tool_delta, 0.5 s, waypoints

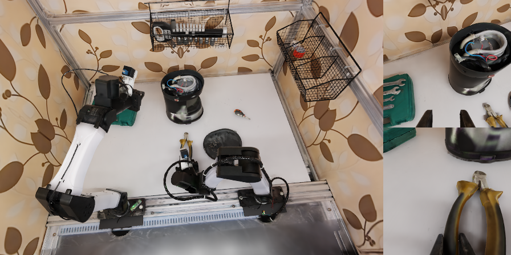R -62 929 392, -31 36 88, 95 4 31, 15. L -218 619 528, 29 54 79, 94 0 -34, 27. Camera 956, -2 86 52, 100 2 0

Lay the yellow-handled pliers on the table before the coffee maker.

R493502501500497498485 L500500500500500500499
